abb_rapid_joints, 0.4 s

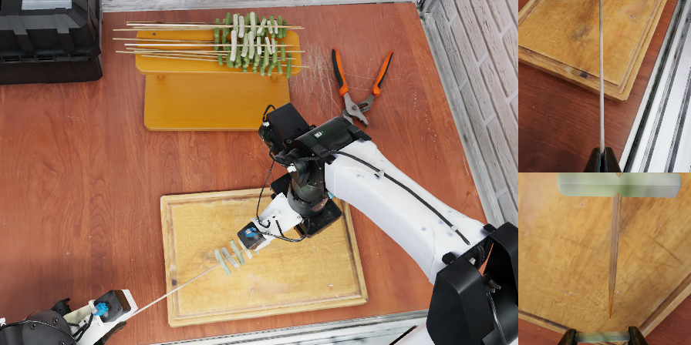R joints 31 96 73 -69 1 -92, 248 -162 101, -5 -4 -100, 84 54 -6, 34. L joints -67 25 20 -40 -5 -5, 89 123 105, 35 -62 -71, -87 -49 0, 1. Camera -4 -5 872, 40 -11 -91, -5 -99 10
T_ROB_R: MoveAbsJ [31.0,96.2,72.6,-69.3,0.8,-92.3], vmax, fine, tool0;
T_ROB_R: g_MoveTo 34.1;
T_ROB_L: MoveAbsJ [-67.2,25.1,20.2,-40.1,-5.0,-4.7], vmax, fine, tool0;
T_ROB_L: g_MoveTo 0.9;

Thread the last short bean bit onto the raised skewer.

T_ROB_R: MoveAbsJ [33.6,94.1,72.3,-68.4,0.5,-87.2], vmax, fine, tool0;
T_ROB_R: g_MoveTo 31.0;
T_ROB_L: g_MoveTo 0.0;
